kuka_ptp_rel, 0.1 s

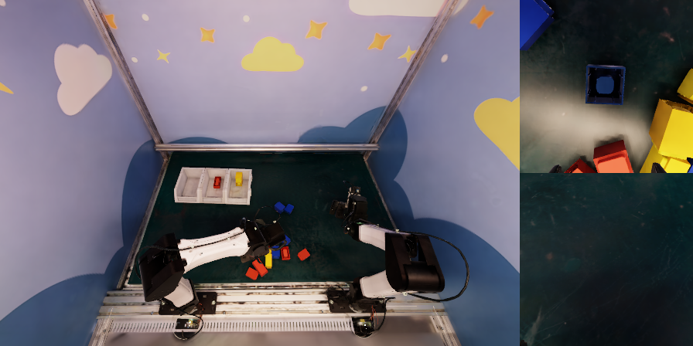R joints -2 86 29 20 10 8, 369 -350 63, 76 -20 -62, -27 -96 -2, 97. L joints -62 91 62 -57 -14 -82, 164 75 85, 25 7 -97, 34 -94 1, 53. Camera -113 48 908, 63 -1 -78, -1 -100 0

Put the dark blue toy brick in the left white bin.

L: PTP_REL {A1 -0.28, A2 0.04, A3 0.04, A4 -0.04, A5 -0.20, A6 -0.01}
L: GRIP(53.4)
